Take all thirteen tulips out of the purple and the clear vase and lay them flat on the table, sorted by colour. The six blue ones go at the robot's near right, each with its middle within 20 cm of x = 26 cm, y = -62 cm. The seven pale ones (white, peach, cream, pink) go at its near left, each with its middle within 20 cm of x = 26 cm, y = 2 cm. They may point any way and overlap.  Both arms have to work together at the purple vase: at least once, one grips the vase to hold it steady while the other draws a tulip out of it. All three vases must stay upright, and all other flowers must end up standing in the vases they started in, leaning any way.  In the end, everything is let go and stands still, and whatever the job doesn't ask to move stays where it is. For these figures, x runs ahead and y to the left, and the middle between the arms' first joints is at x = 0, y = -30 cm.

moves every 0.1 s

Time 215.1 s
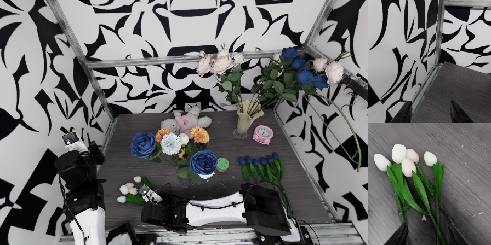C548 R460689308449563559567485573042 L403628337456521587589499545041

R544467496510515513500
R544469496510512513500
R542468497509506516500
R541470498507500518500
R540471501506496518500
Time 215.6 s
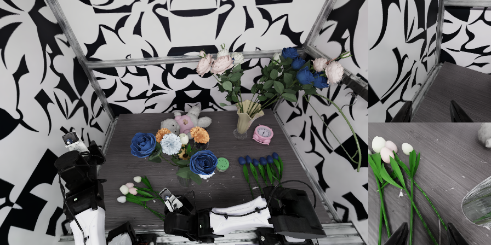C548 R480688306450555567572484568042 L403628337456521587589499545041

R534471504505489519500
R530472505504483521500
R530473509503479522500
R526471509503476523500
R520464510503475525500
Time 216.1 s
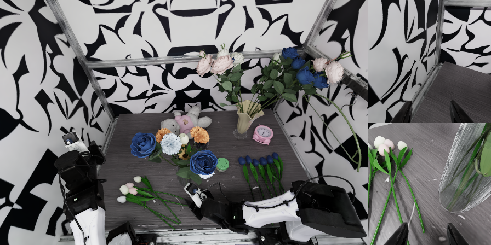C548 R498688312433548556562495578042 L403628337456521587589499545041

R517459511504474527500
R513454513505476528500
R512451513506476528500
R506453506507479525500
R507448511508480527500
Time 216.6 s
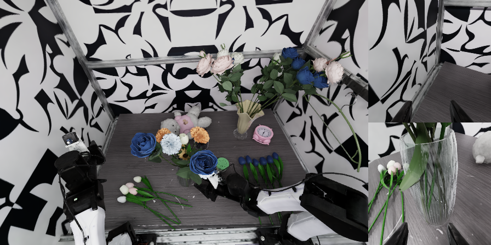C548 R507680325415530543548511587042 L403628337456521587589499545041

R509445517508481528500
R512442528508483530500
R511437533507484531500
R506426531507481530500
R506422529506479528500
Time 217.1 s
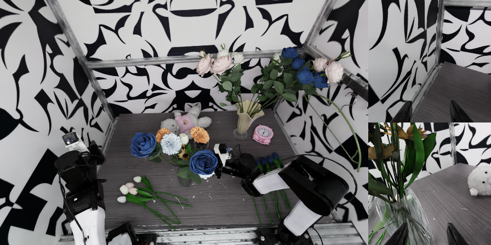C548 R511667342406503535535522591042 L403628337456521587589499545041

R507422526503476522500
R507429524499473516500
R505436520495471508500
R504442517492469502500
R502454510490471496500
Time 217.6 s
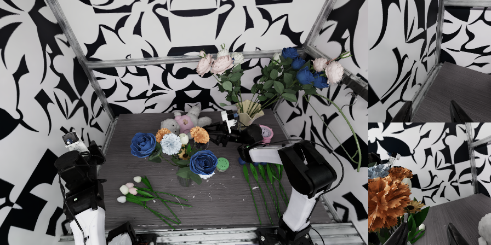C548 R514634361402480506501523597042 L403628337456521587589499545041

R501465507488473493500
R501479502487478491500
R500486500488482491500
R489493491491485493500
R478496485495488496500
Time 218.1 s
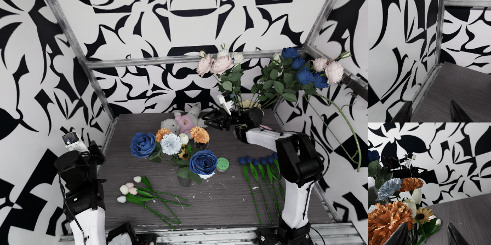C548 R514626365402487485482531593042 L403628337456521587589499545041

R469498480497489498500
R463499478498490499500
R473498484498493499500
R480498485499495500500
R485498485499497500500
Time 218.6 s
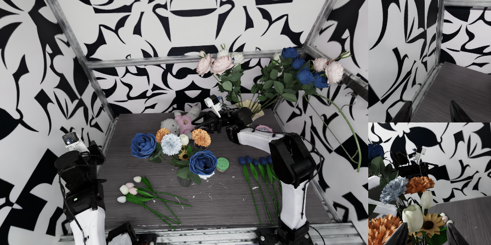C548 R503626358404489473471534589042 L403628337456521587589499545041

R488497487
R489497485500498500500
R492496482500498501500
R494494481500498501500
R497491483
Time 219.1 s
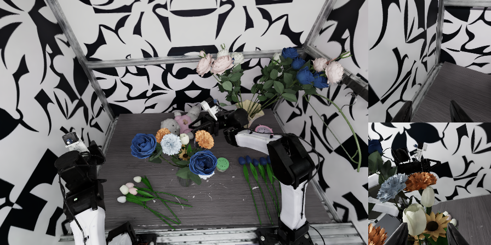C548 R500629355405490470469536588042 L403628337456521587589499545041

R497488483502499502500
R498486482503499502500
R498485480503499503500
R498483478504498503500
R498483480504499503500
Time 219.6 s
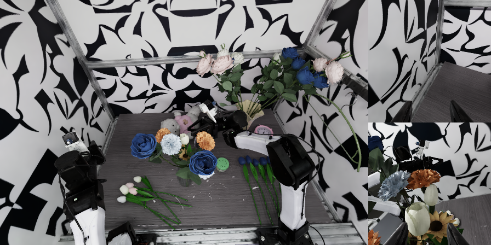C548 R499630353406490469467537587042 L403628337456521587589499545041

R499483483503499503500
R500483485503500503500
R500484487503500503500
R500484487503500502500
R500484487503500502500
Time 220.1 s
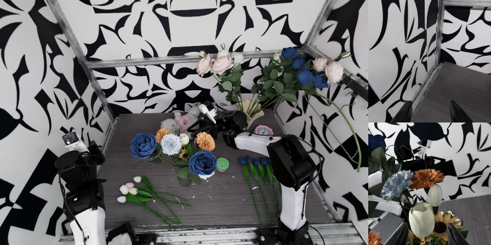C548 R499629350406490468466536587042 L403628337456521587589499545041

R500485490503500502500
R500490495
hold
R499503503
R499503503
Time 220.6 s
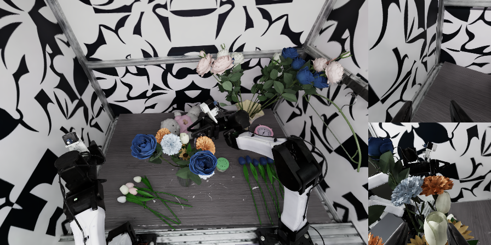C548 R499625348406489467465532588042 L403628337456521587589499545041

R500503502
R500502502
R500502501
R500502501
R500502501
R500502501
R500502501
R491506497500499500500
R482510494500498500500
R477516492500497500500
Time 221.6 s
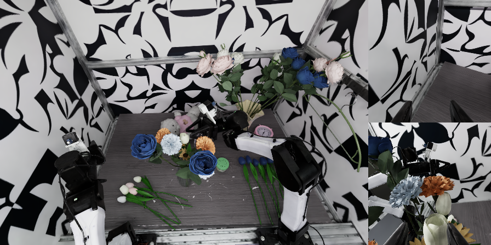C548 R497626346407489466464532588042 L403628337456521587589499545041

R476521493
R483521498500499500495
R489519501499500500495
R494513502499500500495
R495509502500500500495
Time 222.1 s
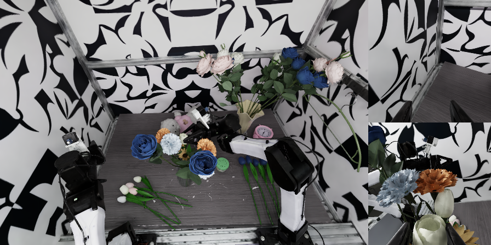C548 R492630344407488465463533587036 L403628337456521587589499545041

R496506501501500500495
R497505501501500500495
R497506501500500500495
R498505501500499500495
R498505501500499500495
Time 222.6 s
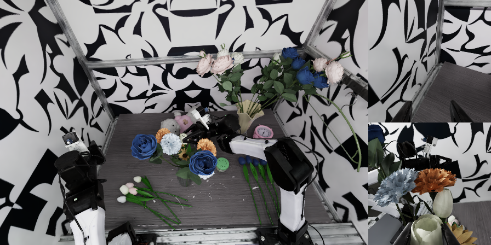C548 R491631345407488465463532587027 L403628337456521587589499545041

R498504500500499500495
R498502499500499500495
R499500498500499500495
R499500499500499500495
R500500499500499499495
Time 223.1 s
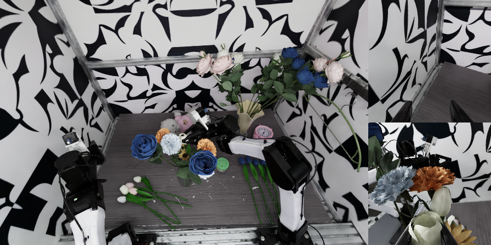C548 R491632345407488465463532587025 L403628337456521587589499545041

R500490502500499499508
R500481504
R501465508
R503454510
R505448512
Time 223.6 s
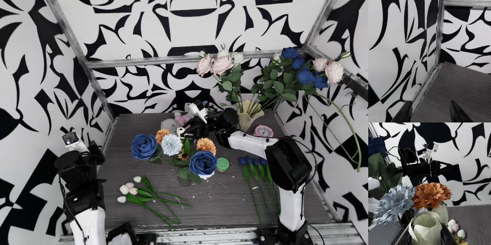C548 R489623347408488463461531587025 L403628337456521587589499545041

R507447511499501500500
R509454511
R511462510497502501500
R510476507
R508486505
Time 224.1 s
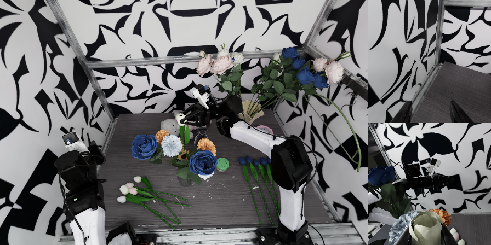C548 R490609350408487463461531587025 L403628337456521587589499545041

R506494504
R505495504
R505495504
R505496504
R504496503
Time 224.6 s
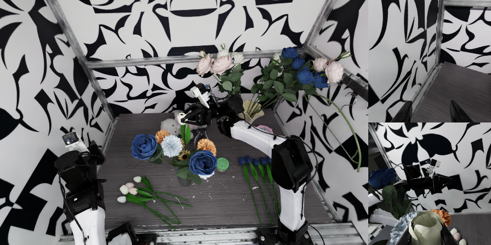C548 R491608350408487464462533586025 L403628337456521587589499545041

R503497502
R501497500
R501497499
R500498499
hold
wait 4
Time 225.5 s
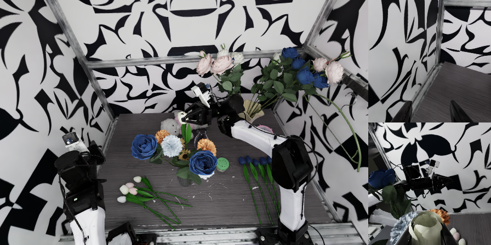C548 R491608351407487464462533586025 L403628337456521587589499545041

hold
R501498499
R501498499
R500498499
R501498499
R503484505500504499500
R505471510500509499500
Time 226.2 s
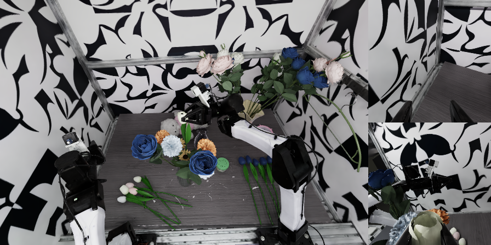C548 R491607352407487466463534586025 L403628337456521587589499545041

R508453516499514499500
R512442519499518499500
R512441522498520498500
R512448526496521496500
R516459528497520494500
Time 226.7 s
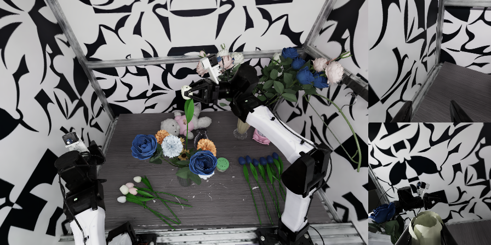C548 R496581358402487485482530594025 L403628337456521587589499545041

R521467529499519492500
R523488525500515491500
R518511524499511491500
R511530523495507490500
R507529518496504492500
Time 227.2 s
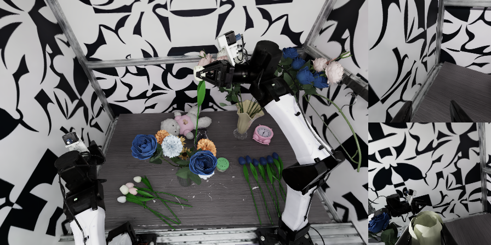C548 R505570363400493501500526597025 L403628337456521587589499545041

R507519512500502494500
R507511507502502496500
R507507505504501497500
R507508505503501498500
R508506503504501498500
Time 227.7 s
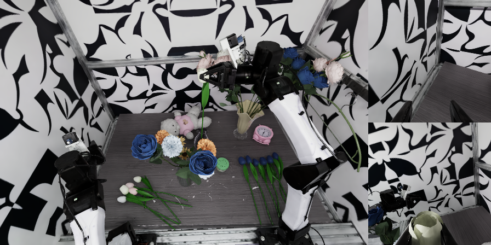C548 R509573366400498505504524597025 L403628337456521587589499545041

R507504501504500499500
R504503499503499499500
R502501497
R501500496
R501499496
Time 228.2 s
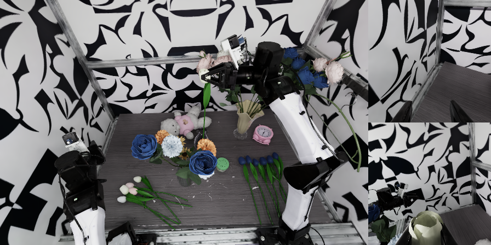C548 R510574367400499506506523597025 L403628337456521587589499545041

R501498496
R501498496
R501498497
R501498497
R501498498
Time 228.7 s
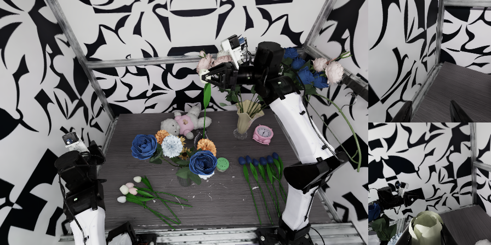C548 R510574366400499505505522597025 L403628337456521587589499545041

R501498499
hold
hold
hold
hold
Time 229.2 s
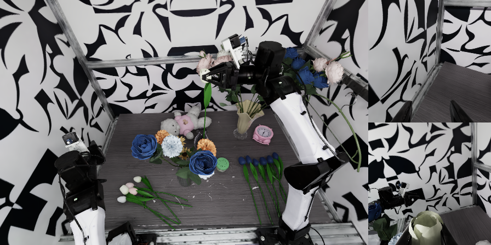C548 R510574366400498505504521598025 L403628337456521587589499545041

hold
hold
R502502486503504496500
R505503472506507491500
R507503464507508489500
R507502457507508488500
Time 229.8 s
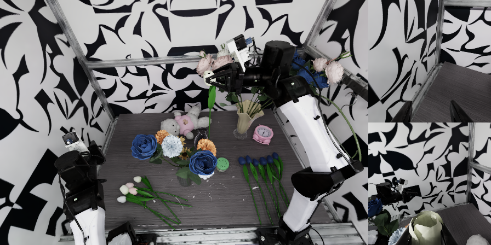C548 R513571358401503510511513599025 L403628337456521587589499545041

R504510457505508486500
R502519460501508485500
R500523477498507487500
R500524478496506487500
R499524475496506487500
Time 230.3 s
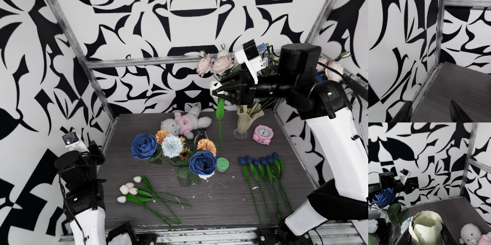C548 R515571342403514518518504598025 L403628337456521587589499545041

R499523466496506486500
R501517472497505489500
R502514470497504490500
R501516470495504490500
R497518464494503489500
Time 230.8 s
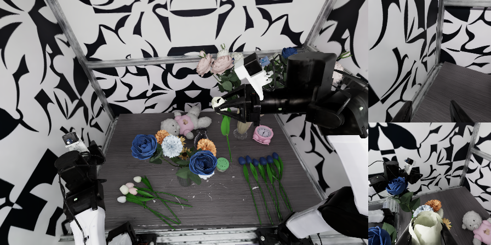C548 R516574327405524521522502598025 L403628337456521587589499545041

R498516474494503490500
R500514473494504491500
R499513471493504492500
R497514462491503492500
R499512472492503493500
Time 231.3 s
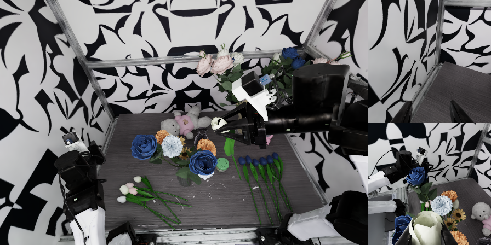C548 R515576311407532517519503598025 L403628337456521587589499545041

R498513474493505493500
R494514473494505492500
R490517465494504491500
R493514478495505492500
R491516484499507492500
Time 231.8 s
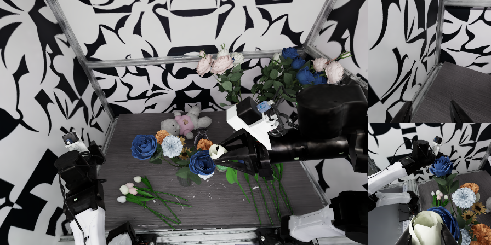C548 R512579296409540514518505598025 L403628337456521587589499545041

R486518484502508491500
R477523476504506489500
R481521486503507490500
R475526497507509488500
R470528500511508487500
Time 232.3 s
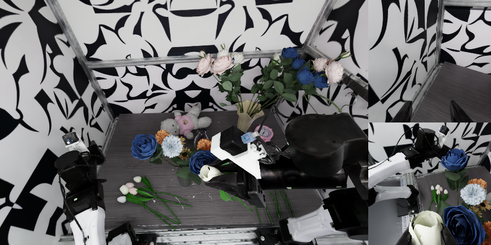C548 R507584286413546517518498598025 L403628337456521587589499545041

R469526496512506488500
R465528498515504487500
R464528503518503487500
R472522505516502489500
R469523506516501489500
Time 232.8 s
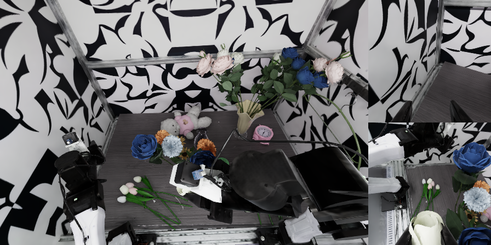C548 R495595284422556528518477596025 L403628337456521587589499545041

R466522506517500489500
R469519505515499490500
R466525505515499490500
R465528506515499490500
R462530507515500490500
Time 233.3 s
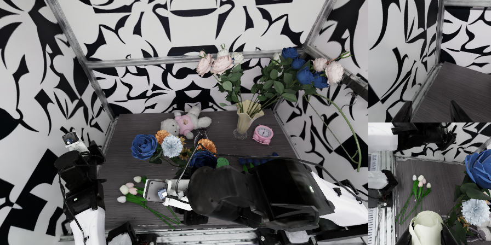C548 R486601286427559535513461591025 L403628337456521587589499545041

R467526505512500492500
R467531505509501494500
R468530507508502498500
R465533509507503500500
R472522507506503502500
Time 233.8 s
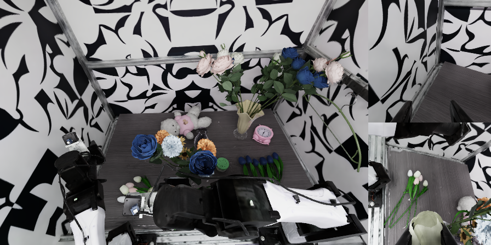C548 R474616288433562541508450586025 L403628337456521587589499545041

R474520510502506509500
R475525513499509514500
R478527514497509514500
R480518516493511521500
R480509516490512528500
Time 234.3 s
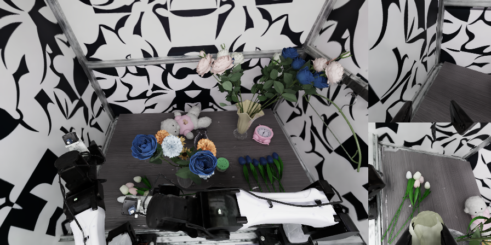C548 R468632292432558545517453587025 L403628337456521587589499545041

R480511517488511529500
R475512517487509529500
R474509513488507525500
R471512511488504521500
R468515509488502518500
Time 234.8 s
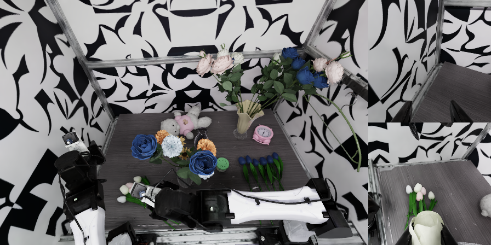C548 R462639299424546546536471589025 L403628337456521587589499545041

R464527511488501514500
R471531507491501509500
R470537506492499504500
R469535506492498502500
R464537509492498502500
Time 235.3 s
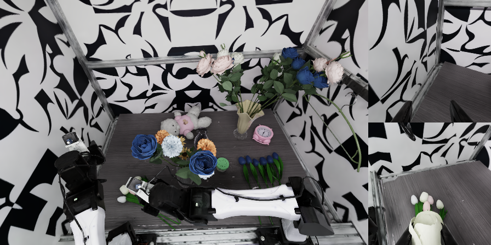C548 R453648303420544542538482591025 L403628337456521587589499545041

R470533507492499500500
R472537505492498499500
R471535505492497498500
R467536508492497498500
R473531507493498498500
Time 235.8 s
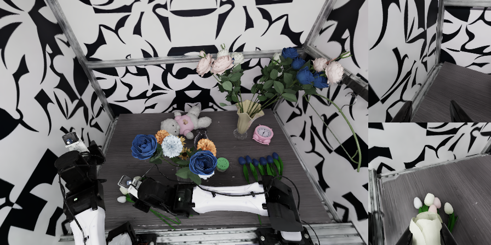C548 R442660307420548537535488593024 L403628337456521587589499545041

R477538506493497496500
R478542505492497494500
R474548508491496493500
R481545506493497493500
R486550506492497491500
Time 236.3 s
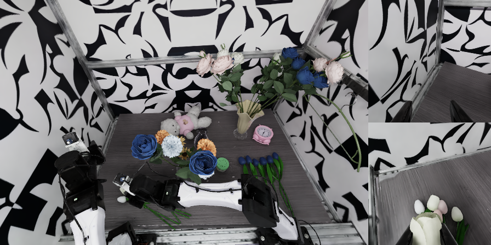C548 R434670311421554530531492595024 L403628337456521587589499545041

R488552505492497489500
R484555506491496489500
R489550504493497490500
R492555503493497490500
R492555502494497490500
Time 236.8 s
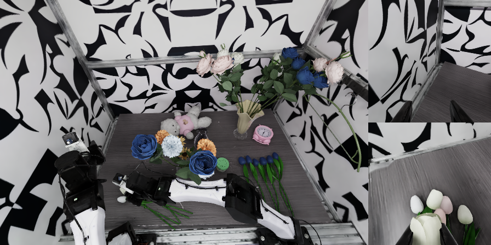C548 R430683314426562525528496596024 L403628337456521587589499545041

R489554502495497492500
R491551502496498492500
R494548501497498493500
R495541501497499494500
R496536500498499495500
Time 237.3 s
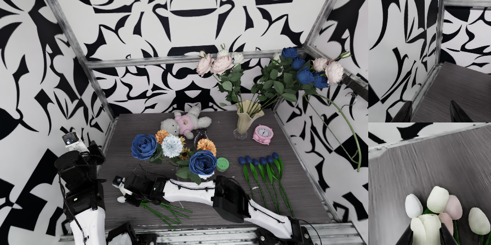C548 R426694315428566521527498596024 L403628337456521587589499545041

R496533500498499496500
R497531500498499496500
R498528499499499496500
R499528500499499496500
R499528500499500496500
